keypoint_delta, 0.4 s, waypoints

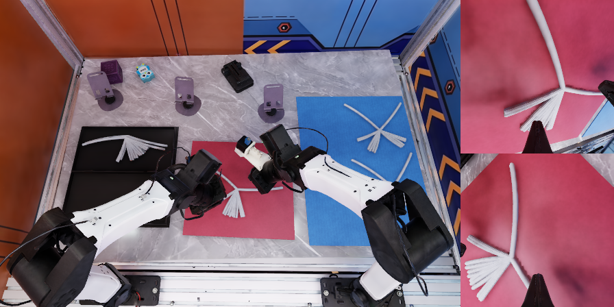R 43 819 278, -49 86 12, 61 24 75, 0. L -49 816 218, 40 91 14, 83 -42 36, 0. Camera 863, -2 92 40, 100 2 0

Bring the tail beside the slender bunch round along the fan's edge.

R493499503491494503490495503 L500500500500500501500500501
